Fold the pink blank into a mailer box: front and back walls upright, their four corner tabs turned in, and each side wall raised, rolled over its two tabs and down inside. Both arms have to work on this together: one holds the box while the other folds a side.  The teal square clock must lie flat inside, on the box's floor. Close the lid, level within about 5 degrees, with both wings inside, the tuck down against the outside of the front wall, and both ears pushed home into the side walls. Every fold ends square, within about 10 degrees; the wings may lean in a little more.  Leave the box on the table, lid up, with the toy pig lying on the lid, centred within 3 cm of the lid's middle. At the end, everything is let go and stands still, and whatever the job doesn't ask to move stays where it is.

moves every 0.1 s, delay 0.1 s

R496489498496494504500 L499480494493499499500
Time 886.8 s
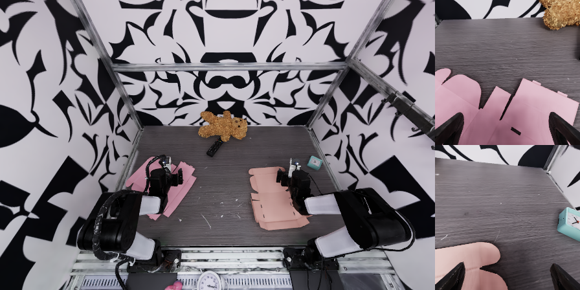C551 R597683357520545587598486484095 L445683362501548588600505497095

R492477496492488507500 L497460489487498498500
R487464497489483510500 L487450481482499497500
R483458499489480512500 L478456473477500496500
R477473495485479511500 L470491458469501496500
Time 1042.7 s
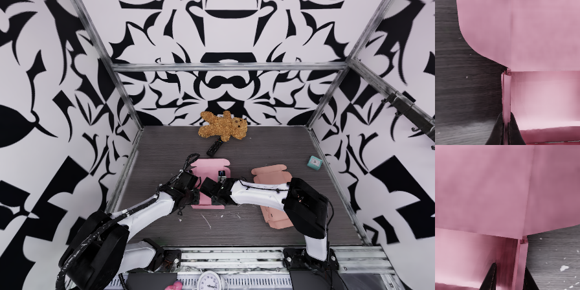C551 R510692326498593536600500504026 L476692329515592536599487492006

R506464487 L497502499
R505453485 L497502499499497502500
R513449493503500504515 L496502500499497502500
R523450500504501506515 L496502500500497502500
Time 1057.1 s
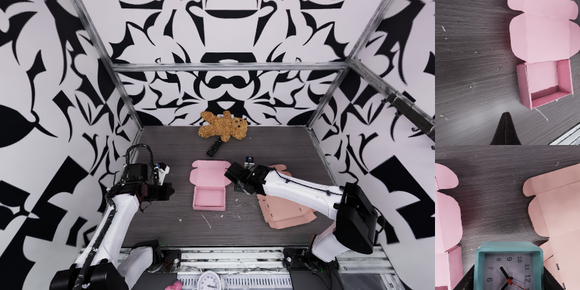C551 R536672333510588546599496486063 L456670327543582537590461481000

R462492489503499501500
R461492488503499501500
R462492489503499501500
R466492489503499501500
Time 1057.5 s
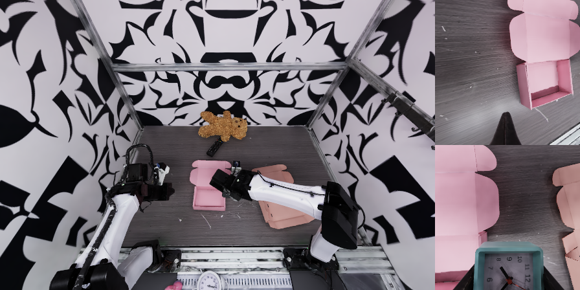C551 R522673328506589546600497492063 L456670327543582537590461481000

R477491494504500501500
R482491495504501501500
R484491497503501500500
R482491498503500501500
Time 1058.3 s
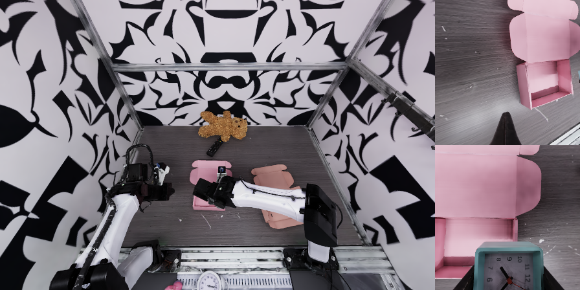C551 R508673323503589546600498497063 L456670327543582537590461481000

R491491500503501500500
R492491500503501501500
R492491500503501501500
R495491501503501500500
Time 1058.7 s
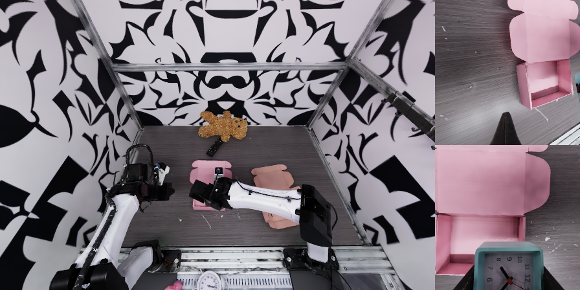C551 R506673321503589546600498497063 L456670327543582537590461481000

R496491502503501500500
R498491503503501500500
R499491503504501500500
R499491503504501501500
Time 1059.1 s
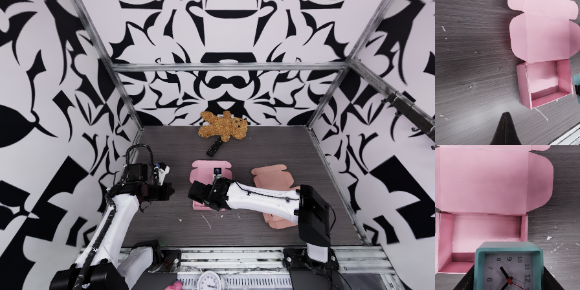C551 R505673321503589546600498498063 L456670327543582537590461481000

R499491503504501501500
R499491503503501501500
R499492503
R499494502
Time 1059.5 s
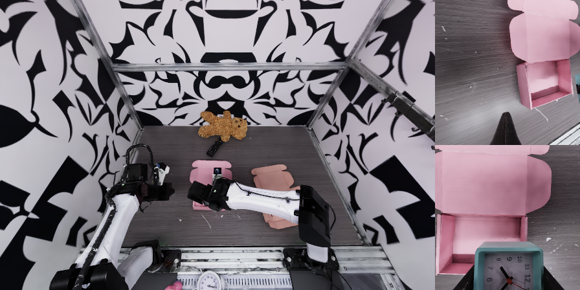C551 R504672322503587548600499497063 L456670327543582537590461481000

R501497500
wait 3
R490510503
R481521506
R474528508
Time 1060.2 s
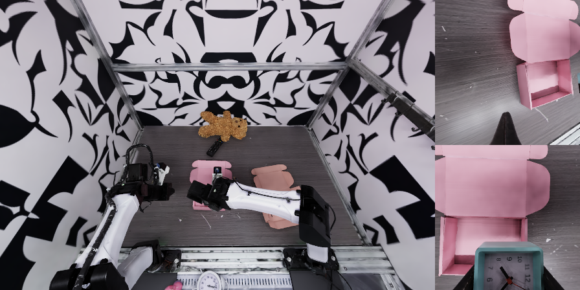C551 R504672322503587549600499497063 L456670327543582537590461481000

R473538508500501500500
R476540507
R482537506
R487533505
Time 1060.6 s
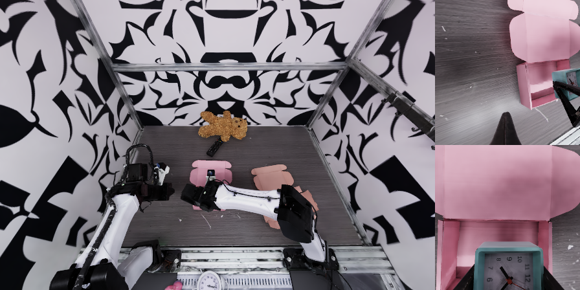C551 R498682324505587548600497496063 L456670327543582537590461481000

R491528504
R495528503
R499530501
R501530500
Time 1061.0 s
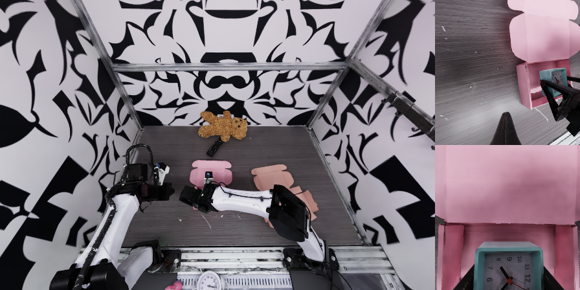C551 R494688325502587550600500496063 L456670327543582537590461481000

R502524500
R502519500
R503516500
R504515499
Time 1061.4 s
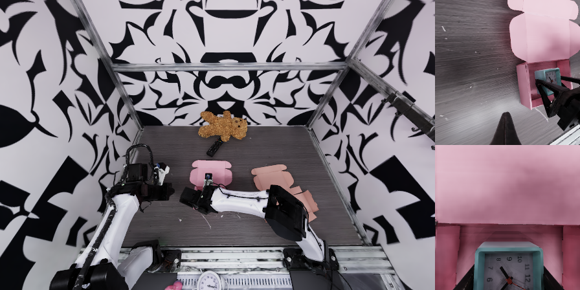C551 R494690325501587550600501496063 L456670327543582537590461481000

R504515499499500498514
R505515499
R504513499499500498495
R503511499499500498492
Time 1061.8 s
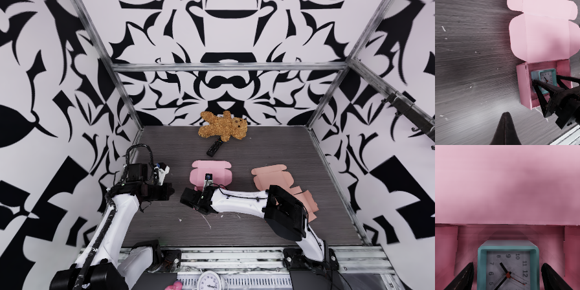C551 R495692325502587550600500496070 L456670327543582537590461481000

R502506500499500499492
R501502500
hold
hold
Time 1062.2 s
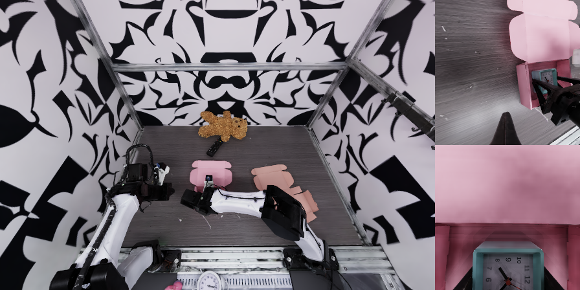C551 R495694325503587550600499496062 L456670327543582537590461481000

hold
hold
R500500499499500500516
R500500499499500500516
R500500499499500500509
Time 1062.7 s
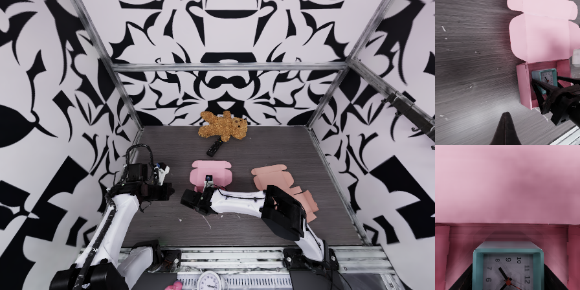C551 R495694325503587550600499496077 L456670327543582537590461481000

hold
hold
hold
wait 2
R499487495
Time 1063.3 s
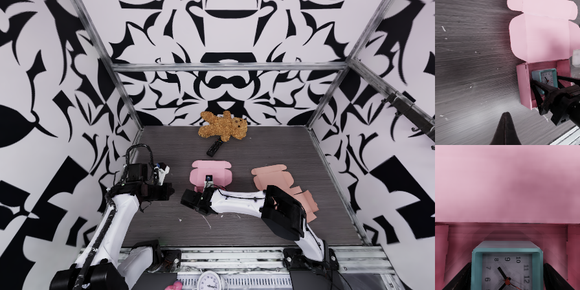C551 R495694325503587549600499496078 L456670327543582537590461481000

R499475491
R499463488
R496452486
R504449490501497508495
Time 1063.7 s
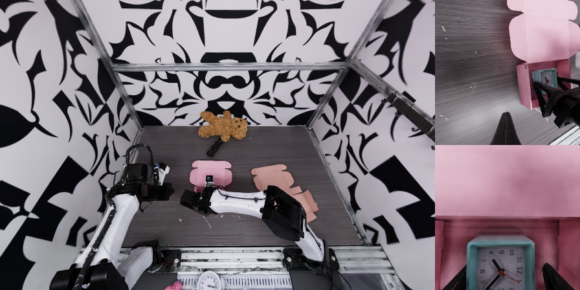C551 R496692323506588548600495496078 L456670327543582537590461481000

R514449495501495514495
R529456502500492519492 L503506511500504495500
R531464508500490522492 L506511522500507489500
R515474512501491519492 L506511522500507489500
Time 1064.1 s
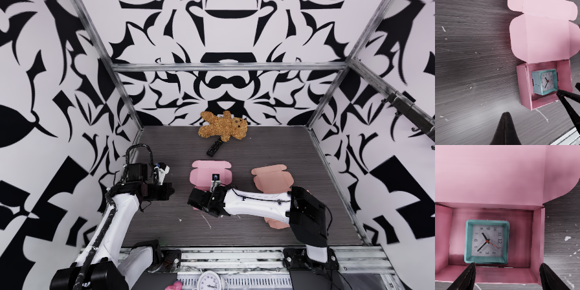C551 R505681319497589546600504499069 L456671327544582536590460481000

R509476513502489522492 L509507528503509487500
R508477512502487524492 L511500535508511485500
R508480506502488519492 L510497531508510487500
R507476515503488523492 L510501532507511485500
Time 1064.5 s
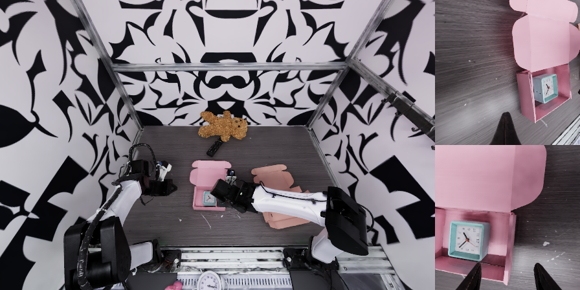C551 R516679322482589542598518504057 L457678334556578529583448479000

R503478520504486526492 L512502533507512483500
R510491523503484527492 L512506540506513480500
R510493531504484529492 L513509539505514478500
R500492533507482530492 L512501527506511483500
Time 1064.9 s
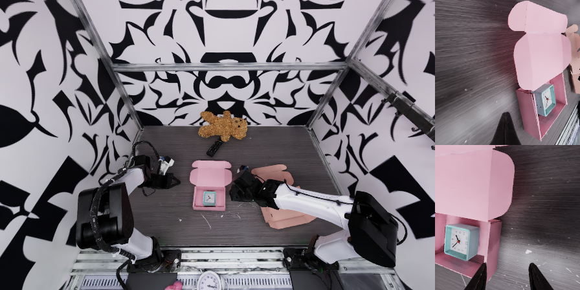C551 R527681329462585537592538507044 L459683345571567523571435471000

R494489530508482529492 L510493515506508488500
R489485526510483526492 L508489504505505493500
R484484518510485520492 L506490502503503494500
R486487514509486516492 L505492500502502495500
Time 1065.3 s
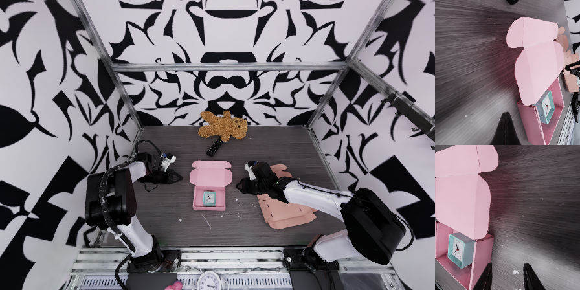C551 R531683336445576534583554512034 L461683349576562523565432466000

R489489512508488515492 L505493500501502495500
R494491513508490514492 L504494500501502496500
R496492512507492512492 L503496500
R494490511507492511492 L502499498
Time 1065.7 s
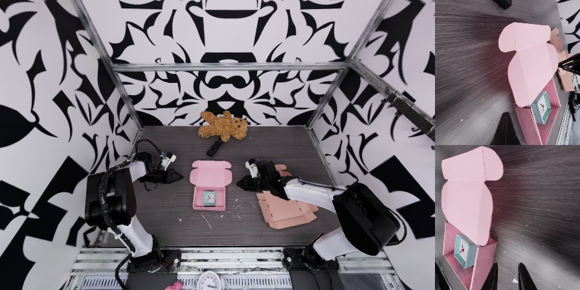C551 R531684339436570531576562517022 L462681349578558523562431462000

R493489511508492511492 L501502498
R495490511508492510492 L500503498
R496491510508492510494 L500503499
R495490508507493508495
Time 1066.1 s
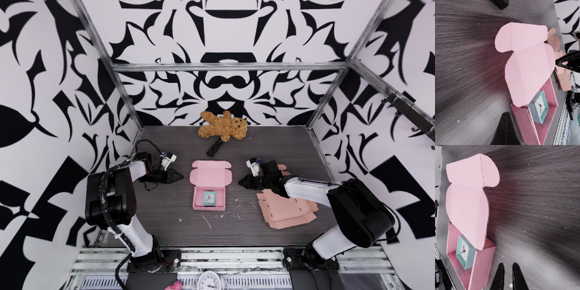C551 R532686342430566529571567519008 L462681349579557522561430463000

R494489505507494507495
R492488504507494506495
R493488504508495505500
R494489504507496505500
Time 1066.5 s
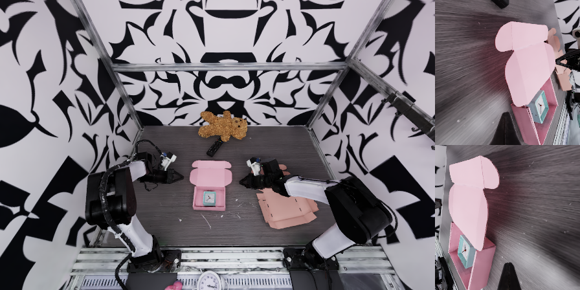C551 R532686342428564527569569521000 L462681349579557522561430463000

R494489504507496505500
R495491504506497504506
R497494503504498502500
R498496501503499501500
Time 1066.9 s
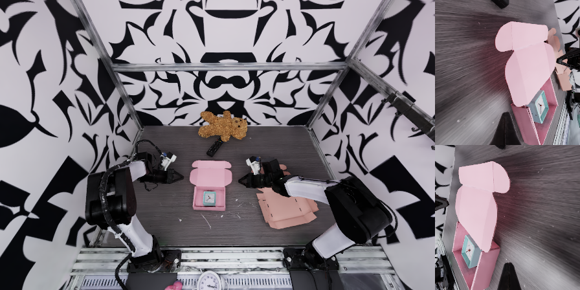C551 R531683343425560528566570526000 L462681349579557522561430463000

hold
hold
hold
hold
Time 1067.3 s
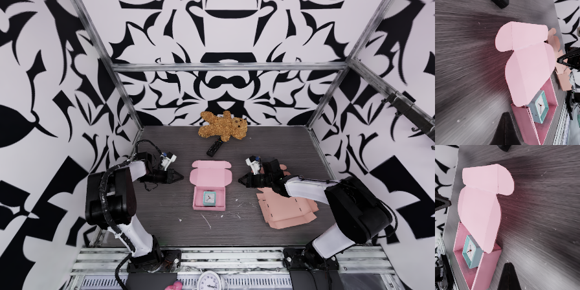C551 R530683343425559529566570527000 L462681349579557522561430463000

R497511503 L504513501
R493523506500499500500 L508524502
R488527506 L514527501
R484525505 L520524500
R477507505 L523510501
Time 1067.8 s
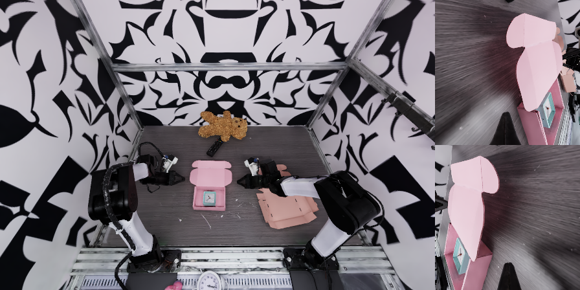C551 R529690344425560527566570526000 L464687349579557521561429465000

R473495506 L524502503
R478486509502502501500 L517493502
R485481512502503501500 L510486503502499502500
R491479511501504500500 L504479503503499503500
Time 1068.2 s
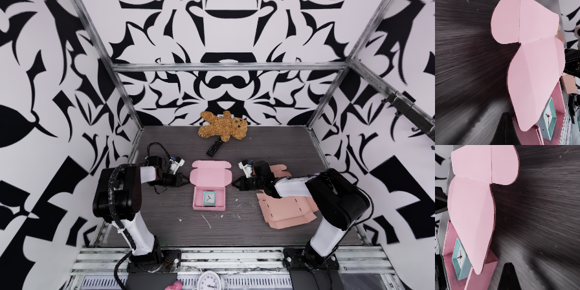C551 R523691343424559525565570530000 L471689348580557519560428465000

R494479507500504499500 L503476502504500503500
R492476504500503499500 L506477500503500502500
R490473504 L509477500
R487475505 L512479500
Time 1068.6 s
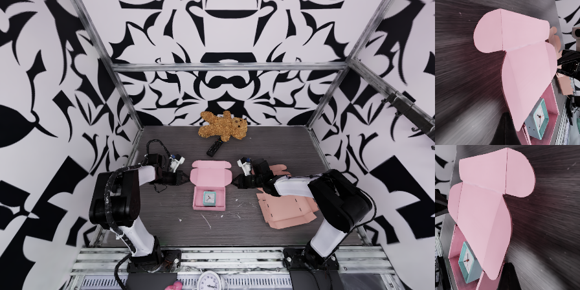C551 R520686344424559526565570530000 L472684348579557521560429464000

R485478505500503500500 L514481500
R486482505500503500500 L513485500
R488485505500504500500 L511488501
R489487506500504500500 L509490502502499502500
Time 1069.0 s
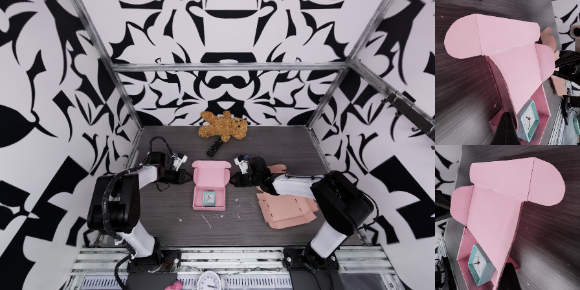C551 R517684344424559526565570530000 L476681347580557520560428465000

R489488506500504500500 L509491502503499502500
R491488507500503500500 L506492503504500502500
R494490507500503500500 L504492503504500502500
R497492506500503499500 L501494503504500502500
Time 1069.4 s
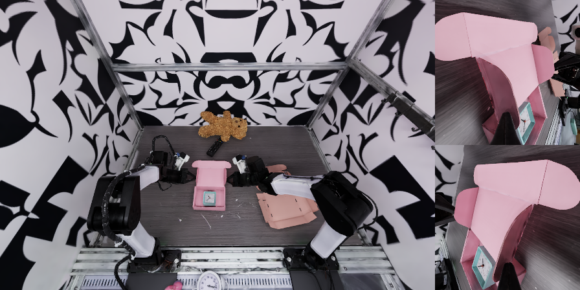C551 R515682344424559526565570530000 L478680347580557519560428466000

R498493505500503499500 L501494503505500502500
R497493505500503499500 L501494503505500503500
R497492506500503500500 L501494503505500503500
R497492505 L501494502504500502500
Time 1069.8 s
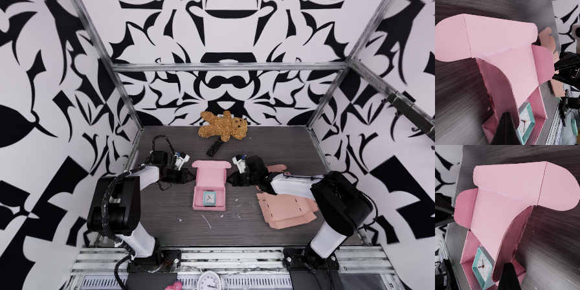C551 R514682345424560527565570529000 L478679348579558520561429465000

R499495503 L500496501
R500497501
R500498500
R499497500
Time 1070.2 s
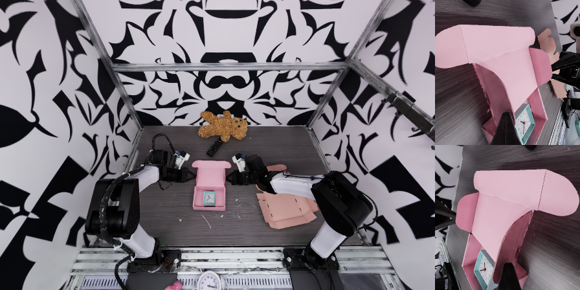C551 R514681345425560528566570527000 L478678348578558522562431463000

R499497500
R499497500
R499497501
R500497501
R500498501
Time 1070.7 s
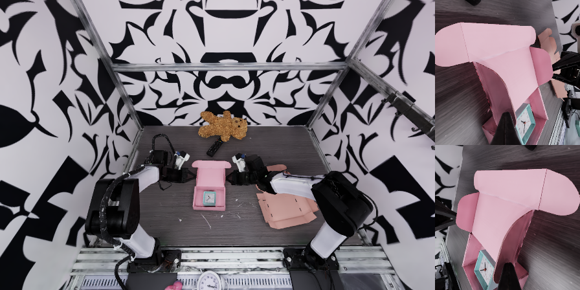C551 R514681345425560528566570527000 L478678348578558522562431463000

hold
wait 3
R497499501 L502500500
R493499501 L503500500
R494499501 L503500500
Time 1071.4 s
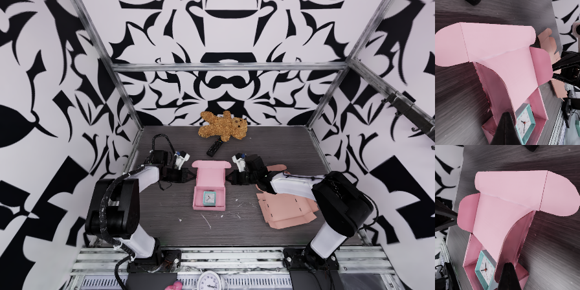C551 R514680346425559528566570528000 L479678348578558522562430463000

R495502499
R499505499
R500506499
R508508499497501499500 L490495501
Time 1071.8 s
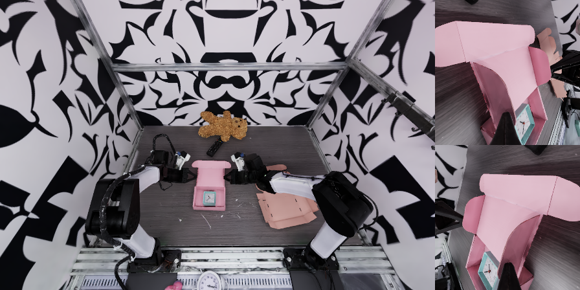C551 R513679346424559528565570529000 L479678348578558521562430463000

R517510499495501499500 L480490502
R521515501491501499500 L485477504503498504500
R523520500488500499500 L491464509506496508500
R517527501485498499500 L505458510508495512500
R509532501482497499500 L512460512508493514500
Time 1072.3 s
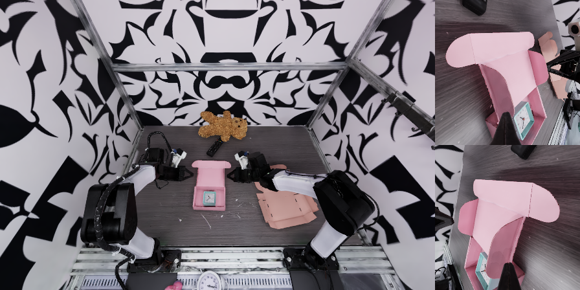C551 R517680348425559528565572524000 L476672349575561526566435462000

R503538503480496499500 L522476514505492513500
R503540503479497499500 L526490516502490512500
R496532499481497502500 L531500520502489511500
R490524497484497504500 L533500526504488510500
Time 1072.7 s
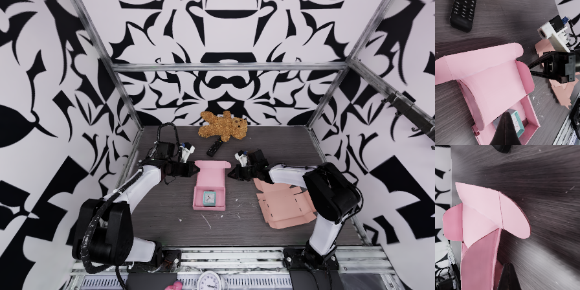C551 R518687353424562519565574514000 L485665349567568531574446459000

R490516493488497504500 L521497526505490507500
R487514494488497504500 L521498529506489506500
R485513495488498505500 L525499529506489506500
R487514495489498504500 L521499527506491505500
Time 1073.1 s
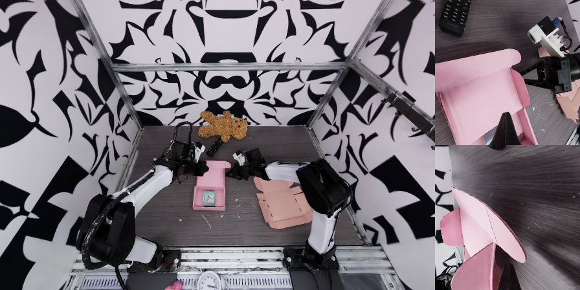C551 R515688355422560515562578509000 L495666352559572536580453462000

R492516491491498502500 L525497526506492505500
R497514490493498501500 L520497526506492505500
R498512492494498501500 L521496527506492505500
R498513492495498501500 L518497522506494504500
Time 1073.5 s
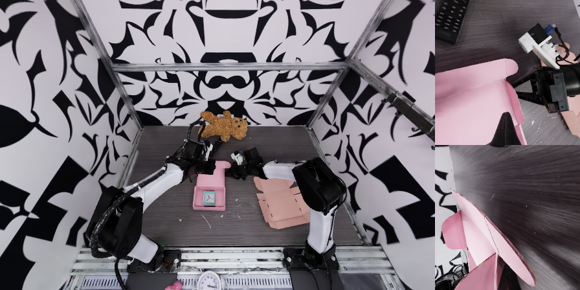C551 R513689355420559512560580506000 L504667356553574541584459464000

R497509493494497505500 L509497519505494502500
R496505494494497509500 L502497517504495501500
R495499496495497512500 L500496516504496500500
R495494497496498514500 L501496515504497500500
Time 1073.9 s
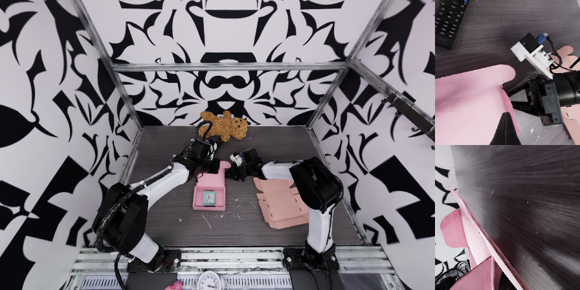C551 R511690353417556508556583504000 L506667357550575543586462466000

R498497497496498510500 L502496514503497500500
R500499496496499510500 L502496514503498500500
R501499495496499511500 L502496512503498500500
R502500495496499509500 L501497508
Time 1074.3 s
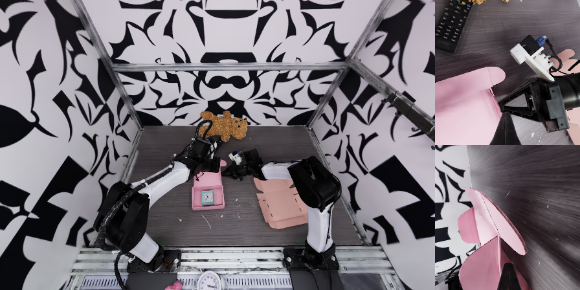C551 R509687354411546507546589504000 L506667359550574545587462467000

R502499495496499510500 L500498504
R501498496497499511500 L500499502
R502500495497499509500
R503503495497499506500
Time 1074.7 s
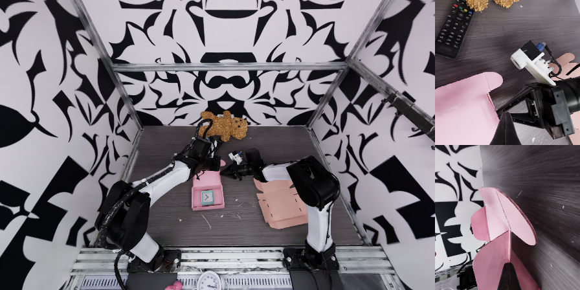C551 R507685354407536505536593502000 L506666360549574547587463467000

R504504496498499503500
R505506496
R506509496
R506510496
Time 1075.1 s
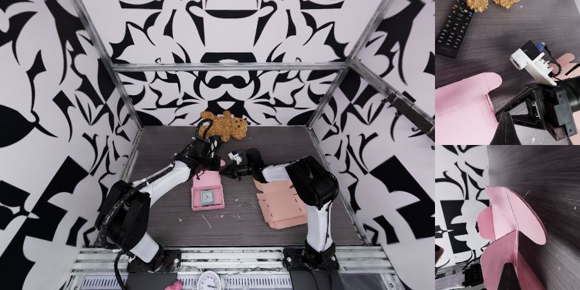C551 R507683354405532504532595503000 L506666360549574547587463467000

R506510497
R504507498
R501503499
hold
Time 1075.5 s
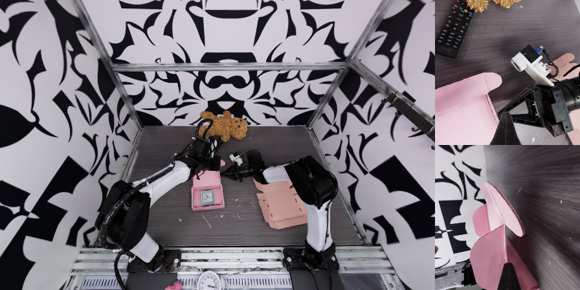C551 R508686353406533504533594501000 L506666360549574547587463467000

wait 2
L485500497497500497500
L471500494493500494500
L460500491491501491500
L453500484489502491500
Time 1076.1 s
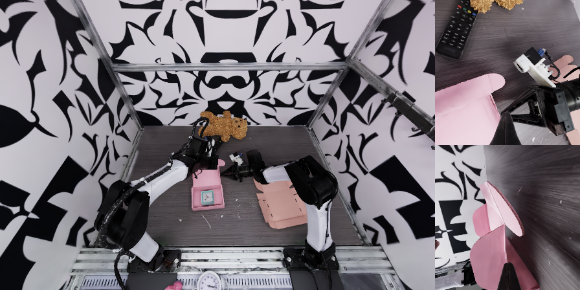C551 R508686353406533504533594501000 L500666363551573546586458471000

L457499477489504490500
L461499474488506490500
R505501501501497495500 L462503472487507489500
R510502502501494490500 L462506471486507488500
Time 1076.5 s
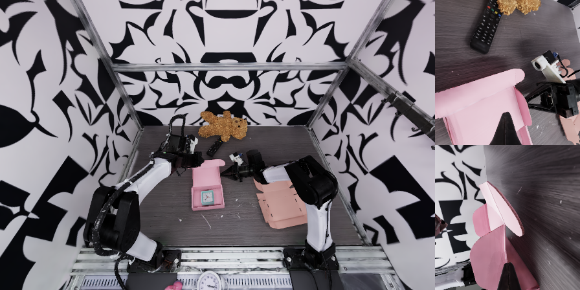C551 R508686353406533504533594501000 L486664363556571542583449476000

R513501503502491487500 L467506471487507488500
R513500506503492487500 L471512472486509485500
R512504504503493487500 L474519473485511482500
R510507499501494488500 L482519477487511483500
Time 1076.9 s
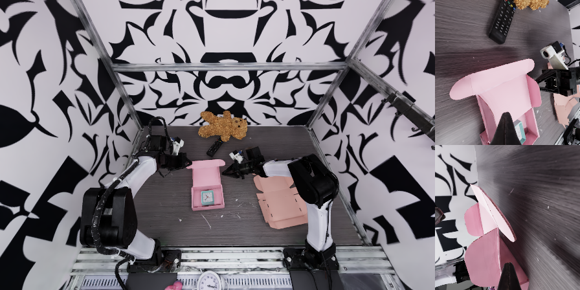C551 R511687355409542499542591505000 L472666360563569535577439482000

R508512502501497488500 L489522479488511483500
R507517506502499488500 L495522480490511482500
R506516506501500490500 L502528484492509483500
R504511505501500493500 L506534485492507484500
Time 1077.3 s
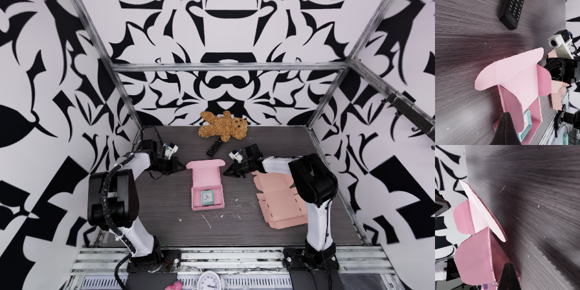C551 R513689355413550496549587508000 L465676358573564523568428484000

R503504504501500495500 L512535486494506486500
R502499505502500497500 L513536488495505486500
R501498505501501497500 L511524487496503489500
R501498505 L509511487497502491500
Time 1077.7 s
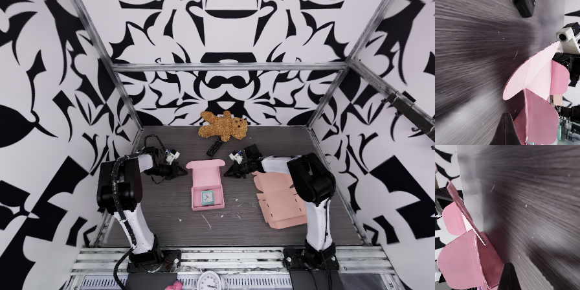C551 R513691355415553495552585508000 L465689358580558516560421486000

R495499503 L514499488498502492500
R489499501 L520496489498502492500
R484501499499500500500 L525497488496501492500
R480501497 L528497486494501493500
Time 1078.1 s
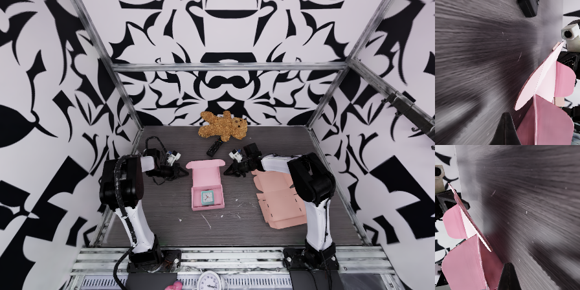C551 R513691357416554497554584509000 L467690359581557517559421484000

R478501497 L528495487494501493500
R478499499498501502500 L526493489495500493500
R484497502 L519493489496500493500
R490497504 L512492489496500494500
